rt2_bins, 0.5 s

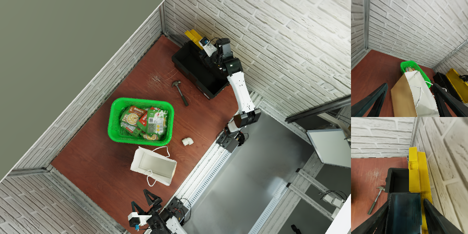R 383 -498 312, 70 -18 -69, -13 -98 13, 60. L 185 258 393, 95 -23 -21, -11 -87 47, 88. Camera 171 26 1443, 11 -14 -98, -78 -62 0

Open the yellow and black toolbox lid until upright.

0 127 120 129 137 125 128 96 128 128 128 128 128 128 0
